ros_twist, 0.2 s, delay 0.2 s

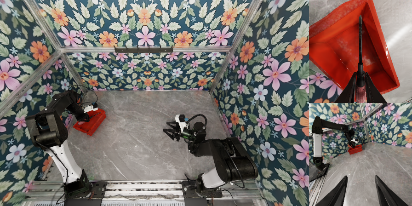R 293 -131 155, 39 92 -6, 87 -39 -30, 58. L 401 418 72, 5 -10 -99, -76 -65 3, 20. Camera -51 -56 804, 63 0 -77, -1 -100 0

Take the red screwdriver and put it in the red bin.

right_twist: {linear: {x: 0.000, y: 0.000, z: 0.000}, angular: {x: 0.00, y: 0.00, z: 0.00}}
right_gripper: {position: 0.059}
left_twist: {linear: {x: -0.010, y: -0.001, z: -0.052}, angular: {x: 0.00, y: 0.00, z: 0.00}}
left_gripper: {position: 0.000}
